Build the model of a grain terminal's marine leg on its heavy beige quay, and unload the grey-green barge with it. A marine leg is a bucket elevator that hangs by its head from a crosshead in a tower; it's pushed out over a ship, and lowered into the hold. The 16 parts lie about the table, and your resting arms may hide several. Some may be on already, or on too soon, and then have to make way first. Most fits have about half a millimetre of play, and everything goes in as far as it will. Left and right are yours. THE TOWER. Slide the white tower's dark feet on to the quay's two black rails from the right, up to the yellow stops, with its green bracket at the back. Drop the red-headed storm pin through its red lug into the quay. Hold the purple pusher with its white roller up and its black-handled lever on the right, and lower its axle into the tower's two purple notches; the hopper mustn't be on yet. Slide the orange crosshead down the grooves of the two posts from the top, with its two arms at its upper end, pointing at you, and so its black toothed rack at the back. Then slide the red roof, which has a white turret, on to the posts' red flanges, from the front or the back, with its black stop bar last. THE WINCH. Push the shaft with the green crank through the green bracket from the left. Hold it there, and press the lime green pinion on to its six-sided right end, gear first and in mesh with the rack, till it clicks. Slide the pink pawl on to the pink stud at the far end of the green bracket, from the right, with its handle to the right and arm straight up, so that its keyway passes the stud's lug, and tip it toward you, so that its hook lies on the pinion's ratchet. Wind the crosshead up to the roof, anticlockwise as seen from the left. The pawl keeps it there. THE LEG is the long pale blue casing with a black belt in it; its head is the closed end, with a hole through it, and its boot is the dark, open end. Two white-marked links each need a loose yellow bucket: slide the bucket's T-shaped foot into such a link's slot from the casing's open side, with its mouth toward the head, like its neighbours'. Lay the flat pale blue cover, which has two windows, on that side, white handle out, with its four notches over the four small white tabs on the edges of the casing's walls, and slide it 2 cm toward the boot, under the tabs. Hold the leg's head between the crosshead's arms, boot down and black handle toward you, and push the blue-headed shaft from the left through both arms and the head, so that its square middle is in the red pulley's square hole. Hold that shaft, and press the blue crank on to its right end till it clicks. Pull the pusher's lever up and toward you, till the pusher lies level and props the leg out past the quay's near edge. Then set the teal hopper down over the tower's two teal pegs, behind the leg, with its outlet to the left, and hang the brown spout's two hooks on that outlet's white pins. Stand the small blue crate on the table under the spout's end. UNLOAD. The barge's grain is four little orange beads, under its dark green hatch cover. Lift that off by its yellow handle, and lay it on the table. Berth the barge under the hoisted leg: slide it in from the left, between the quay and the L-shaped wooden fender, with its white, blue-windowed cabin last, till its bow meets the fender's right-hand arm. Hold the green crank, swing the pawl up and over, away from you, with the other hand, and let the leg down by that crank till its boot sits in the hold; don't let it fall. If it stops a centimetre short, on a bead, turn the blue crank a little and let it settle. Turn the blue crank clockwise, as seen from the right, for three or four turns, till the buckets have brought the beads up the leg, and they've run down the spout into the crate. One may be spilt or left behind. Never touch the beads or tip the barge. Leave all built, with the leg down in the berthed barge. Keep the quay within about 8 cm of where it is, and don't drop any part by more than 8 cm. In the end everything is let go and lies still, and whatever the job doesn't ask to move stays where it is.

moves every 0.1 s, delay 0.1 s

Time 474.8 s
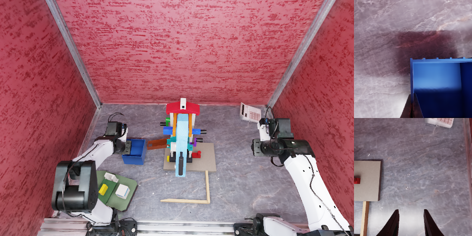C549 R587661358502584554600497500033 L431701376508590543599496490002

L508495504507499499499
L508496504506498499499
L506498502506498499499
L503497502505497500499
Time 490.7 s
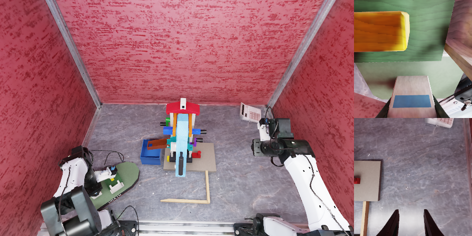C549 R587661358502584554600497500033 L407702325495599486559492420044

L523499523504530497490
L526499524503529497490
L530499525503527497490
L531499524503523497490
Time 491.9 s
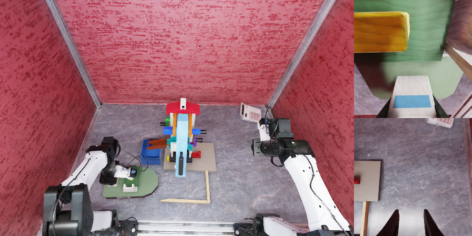C549 R587661358502584554600497500033 L427702339487599492501492400044

L516499511501506495490
L515499510501505495490
L513499508501504495490
L510499505502503495490
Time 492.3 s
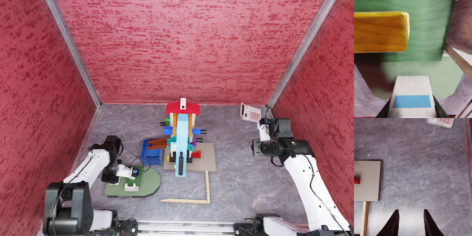C549 R587661358502584554600497500033 L429702340487599492496492400044

L509499505502502495490
L509499504502502495490
L509499504502502495490
L509499504502502495490
L508499504501501496490
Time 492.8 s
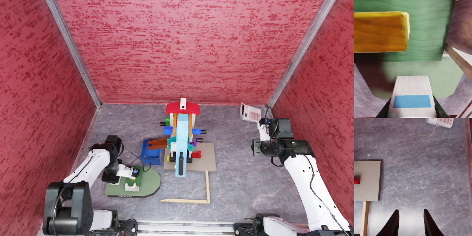C549 R587661358502584554600497500033 L429702340487599493495492400044

L507499503501501496490
L505499502
L502500501
hold
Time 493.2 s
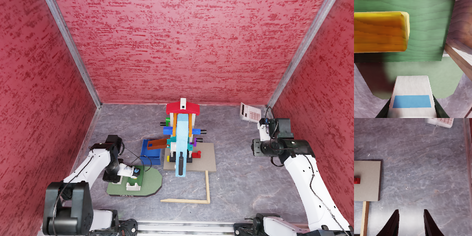C549 R587661358502584554600497500033 L431702341490599494493493400044

hold
hold
L500500500500500500522
L500500500500500500522
L499500500500500500520
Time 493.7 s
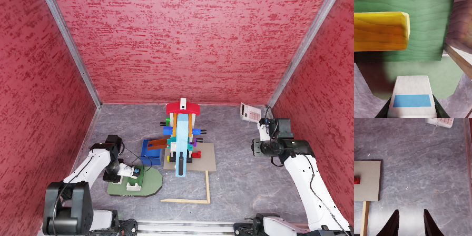C549 R587661358502584554600497500033 L432702341492600494493493400054

L494500500500500504500
L494486500500500505500
L495472499500500505500
L505464501499500500500
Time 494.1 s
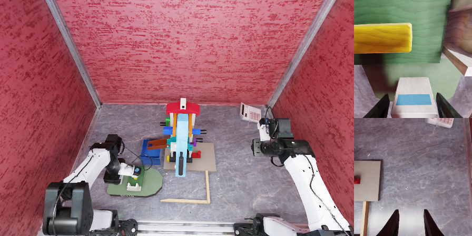C549 R587661358502584554600497500033 L433701342494600494493494400064

L513464498498500495500
L523473496496499489500
L527483494495499485500
L527490494494498485500
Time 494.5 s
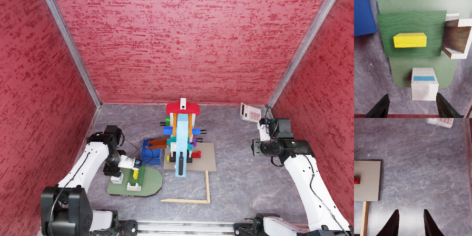C549 R587661358502584554600497500033 L438688346501600498490498401064

L520496494494498489500
L518501495495498490500
L516505495496498491500
L515506496496498492500
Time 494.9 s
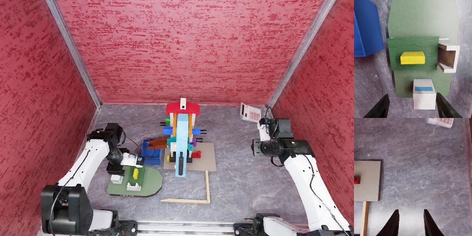C549 R587661358502584554600497500033 L444686346513599496489497401064

L513508496496499493500
L511509497497499494500
L510509497497499495500
L510510496497498495500
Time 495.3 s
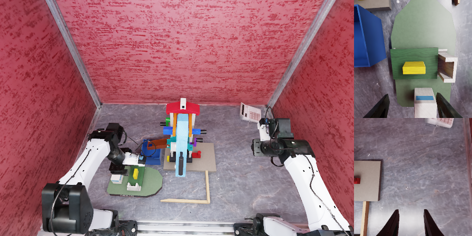C549 R587661358502584554600497500033 L447686346521598495489498401064

L510511496496498495500
L507511495496498496500
L504510495496498498500
L502509494496498499500
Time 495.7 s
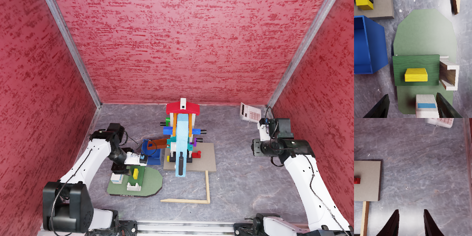C549 R587661358502584554600497500033 L450687347525597495489498401064

L501508494496499500500
L500508494496499500500
L500509494496499501500
L500507495497499501500
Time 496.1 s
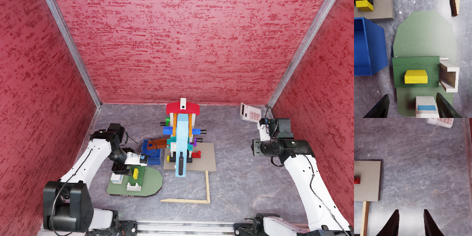C549 R587661358502584554600497500033 L450688346526596494489497401064

L499504497
L499502499
hold
hold
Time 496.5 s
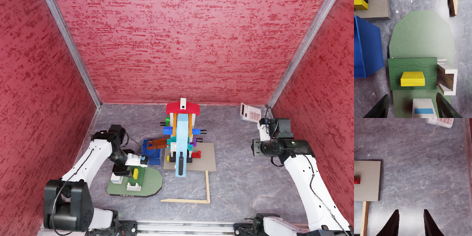C549 R587661358502584554600497500033 L451689345526596492490495401064

hold
hold
L501509500
L503516500
L504519500
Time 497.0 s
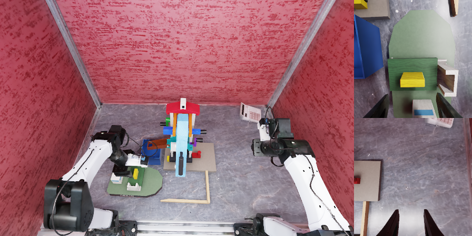C549 R587661358502584554600497500033 L451691345526596492490494401064

L504517503
L504514505
L503512505
L502510504
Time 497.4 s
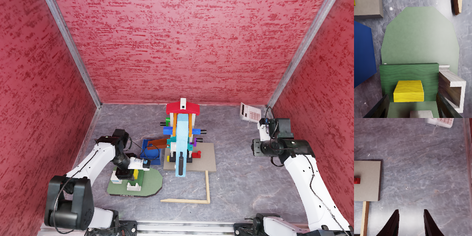C549 R587661358502584554600497500033 L452696344526596491489493401064

L502509504
L501507504
L502507503
L501507503
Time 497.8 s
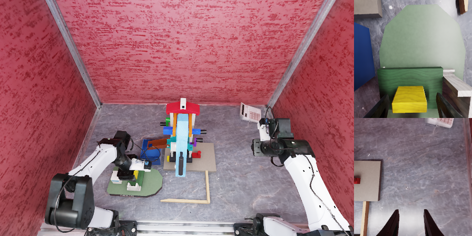C549 R587661358502584554600497500033 L453699345526596492490494401064

L501506502
L500503502
L500501502
hold
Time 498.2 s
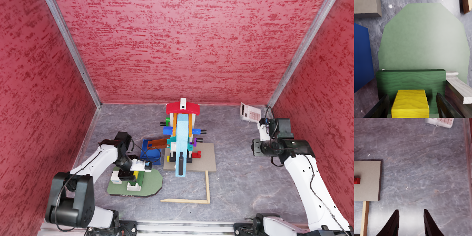C549 R587661358502584554600497500033 L454701345526596492490495401064

hold
hold
hold
hold
L499500500499500501460
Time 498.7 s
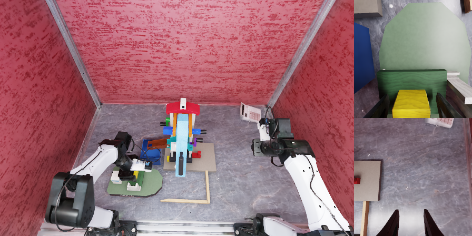C549 R587661358502584554600497500033 L454701345526596492490495401064

L500500500499500501460
L500500500499500500460
L500499500499500500462
L500499500499500500462
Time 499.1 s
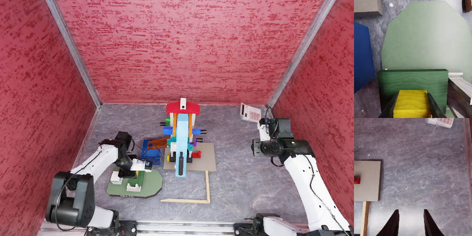C549 R587661358502584554600497500033 L453701345525596492490495401039

L500499500499500500462
hold
hold
hold
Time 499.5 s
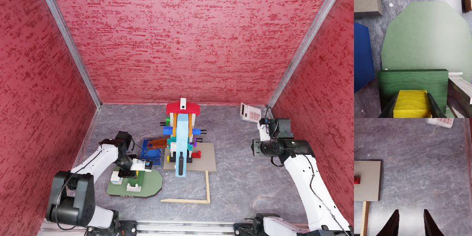C549 R587661358502584554600497500033 L453701345525596492490494401039

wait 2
L500485500
L500470500
L495465513501499499490
L489467524501498499490
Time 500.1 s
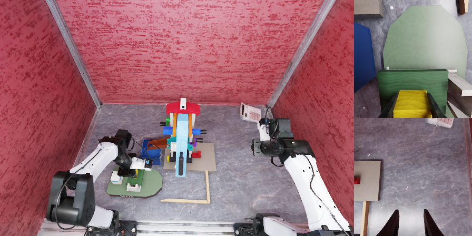C549 R587661358502584554600497500033 L454697346525596491490493401039

L487475525499498499490
L483483528497497498490
L483486529497498498490
L482485534498498497490
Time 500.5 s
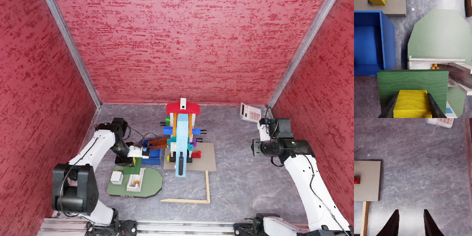C549 R587661358502584554600497500033 L450689356526596491494492401039

L487487526500499497490
L486490525500499496490
L484491526499499496490
L480491534499499496490
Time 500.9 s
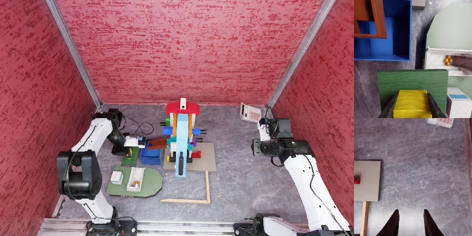C549 R587661358502584554600497500033 L445686366526596490497490401039

L485494526500499496490
L485505520501502497490
L484515516501503498490
L483519519502503498490
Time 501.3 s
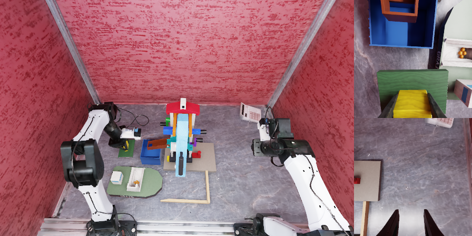C549 R587661358502584554600497500033 L439687375527596489498489401039

L485526516503504499490
L489528513506506500490
L493526510507506501490
L493528506506506501490
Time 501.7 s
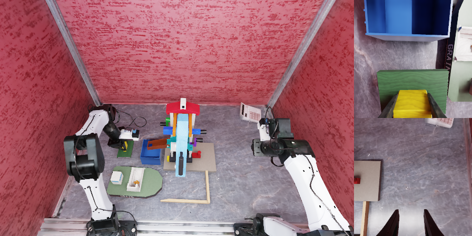C549 R587661358502584554600497500033 L436695379527595488495489401039

L493528506505504501490
L493526506505503501490
L493523505504502501490
L494516505504502501490
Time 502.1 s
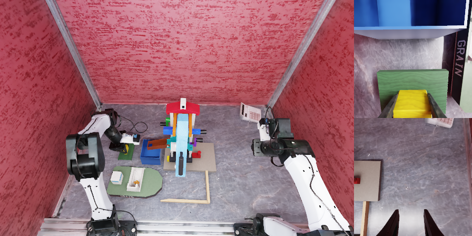C549 R587661358502584554600497500033 L436702379526596489491491401039

L494514504503501501490
L495513503
L495514501
L495515501
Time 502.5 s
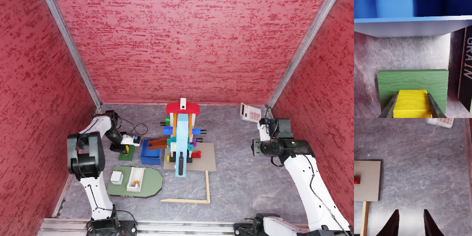C549 R587661358502584554600497500033 L435705380526596490491493401039

L496512501
L496512501
L496512500
L496510499
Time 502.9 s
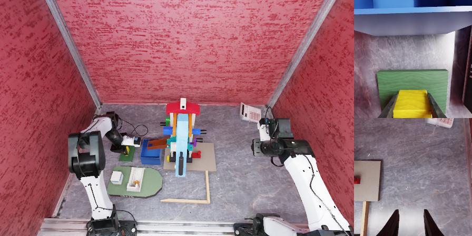C549 R587661358502584554600497500033 L435708380525596491491493401040

L496508499
L496506500
L496505500
L496505499
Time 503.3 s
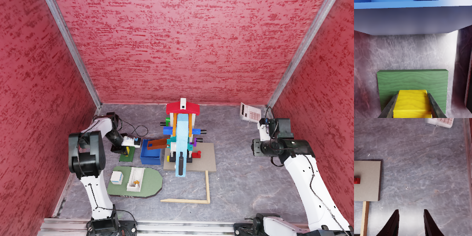C549 R587661358502584554600497500033 L435709380525596491491493401040

L496505499
L496504499
L497503499
hold
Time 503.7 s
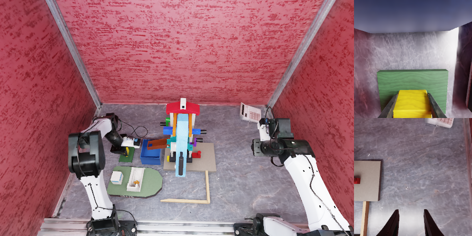C549 R587661358502584554600497500033 L434710380525596491490493401040

hold
hold
hold
L500499500500500500524
L501500500500500500524
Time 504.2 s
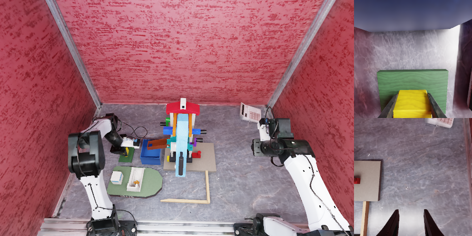C549 R587661358502584554600497500033 L434710380525596491490494401040

L500500500500500500522
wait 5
L497486500
L493472500
L491463498501497499500
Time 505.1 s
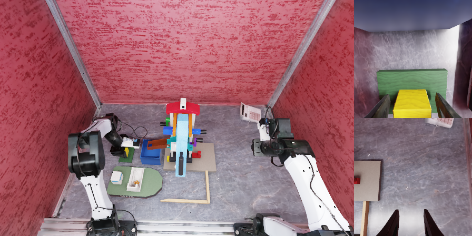C549 R587661358502584554600497500033 L434710380525596491490493401062

L491458497502494500500
L495462489502487499500
L499465485503481499500
L500470482503476498500
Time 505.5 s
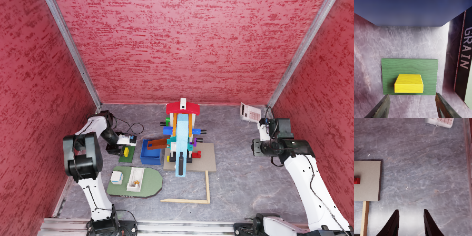C549 R587661358502584554600497500033 L430702378526596493497493400062

L501476480503473497500
L501479485504471497500
L501479487505471497500
L502478489505471497500
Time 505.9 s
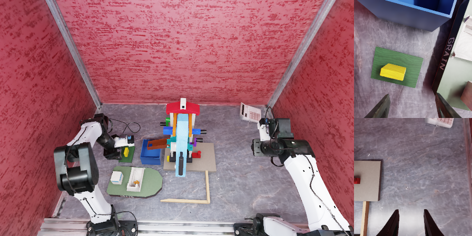C549 R587661358502584554600497500033 L429697370527596499520493402062

L501478489506470497500
L501479489506470497500
L500479488505470497500
L500480489505470497500
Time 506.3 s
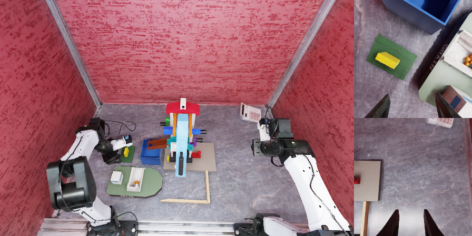C549 R587661358502584554600497500033 L428693364527596507543495410062

L499481488505470498500
L499485486505470498500
L498487484504470499500
L498490483504469499500
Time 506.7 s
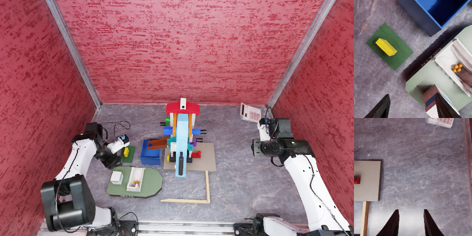C549 R587661358502584554600497500033 L428689356526595517568495427062

L498492483504469499500
L499495482504469499500
L499497482504470500500
L499499483504471500500
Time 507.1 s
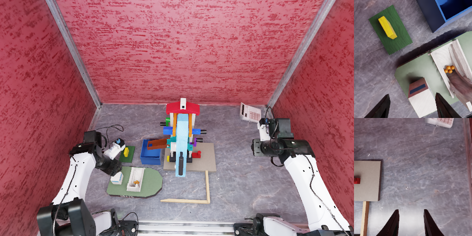C549 R587661358502584554600497500033 L428689347521595524586494449062

L500499486504475500500
L499499490504478500500
L498497497504484501500
L498498498504486501500
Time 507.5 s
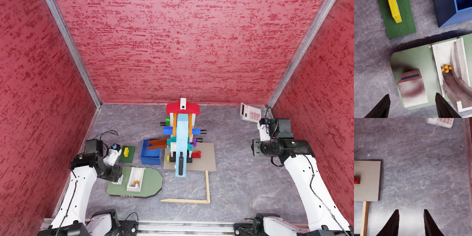C549 R587661358502584554600497500033 L428690339515595528595494469062

L499497498504488501500
L499498497504489501500
L499496498504489501500
L499497497504490501500
